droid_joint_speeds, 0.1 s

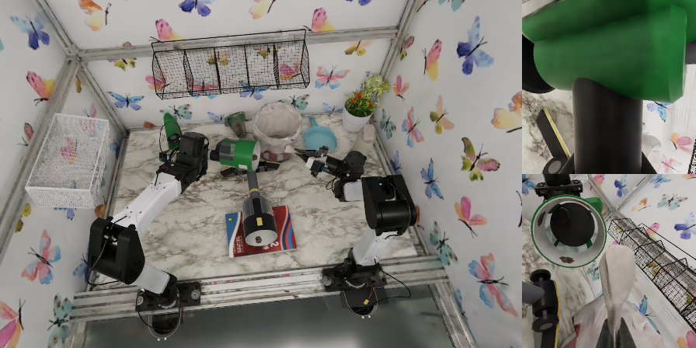R joints 0 98 35 77 -62 -34, 367 -159 232, 47 88 13, 57 -40 72, 6. L joints -25 87 68 -20 -19 -98, 416 172 215, 80 -2 -60, 59 -14 79, 36. Camera -187 3 970, 54 -4 -84, -10 -100 -2

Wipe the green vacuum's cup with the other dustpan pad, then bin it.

[0.01, -0.02, -0.02, -0.05, 0.04, -0.02, 1.00, 0.00, 0.01, 0.00, -0.02, 0.01, -0.01, 1.00]
